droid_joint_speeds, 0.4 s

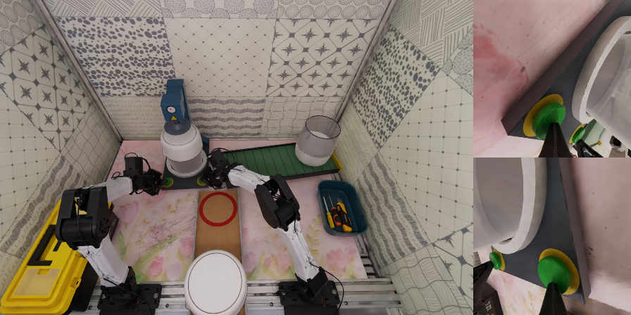R joints 37 134 103 -21 -16 57, 443 86 45, 30 57 -76, -16 -75 -64, 0. L joints 4 107 61 -10 24 -63, 439 263 47, 53 -39 -75, 67 -36 65, 0. Camera -110 -44 889, 63 -2 -77, -2 -100 1

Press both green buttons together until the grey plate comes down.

[0.00, 0.01, -0.01, -0.02, -0.01, 0.00, 1.00, 0.00, -0.01, -0.01, 0.00, 0.00, -0.01, 1.00]
